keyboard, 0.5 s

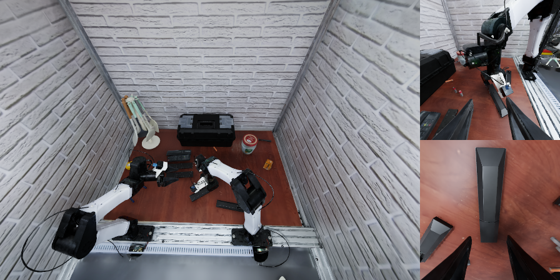R -11 877 365, -3 100 -2, -52 0 86, 59. L -183 724 361, 98 18 13, 14 -1 -99, 55. Camera 932, 0 77 64, 100 1 0

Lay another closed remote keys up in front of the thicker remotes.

R> a1 f16
